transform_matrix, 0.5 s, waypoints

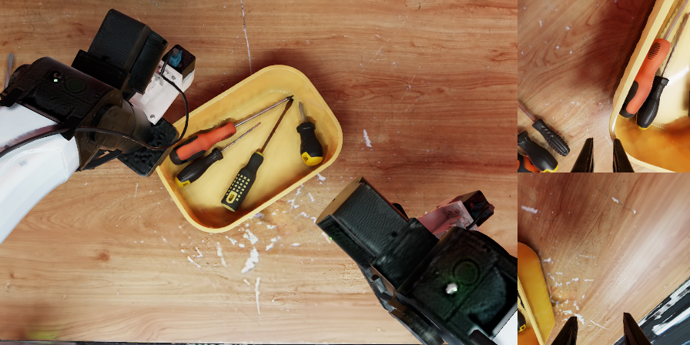R 176 -138 120, 17 0 -99, -84 -52 -15, 40. L 318 152 82, 11 -7 -99, -59 -81 0, 17. Camera 159 4 757, 17 0 -99, 1 -100 0
right matrix: 0.516 -0.840 0.168 0.176 -0.853 -0.523 0.003 -0.138 0.085 -0.145 -0.986 0.120; gripper: 0.040
left matrix: 0.800 -0.591 0.105 0.318 -0.586 -0.807 -0.075 0.152 0.129 -0.002 -0.992 0.082; gripper: 0.017

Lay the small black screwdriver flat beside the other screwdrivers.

right matrix: 0.516 -0.840 0.167 0.176 -0.852 -0.523 0.002 -0.138 0.085 -0.144 -0.986 0.120
left matrix: 0.624 -0.775 0.097 0.293 -0.766 -0.632 -0.120 0.102 0.155 0.001 -0.988 0.068; gripper: 0.018
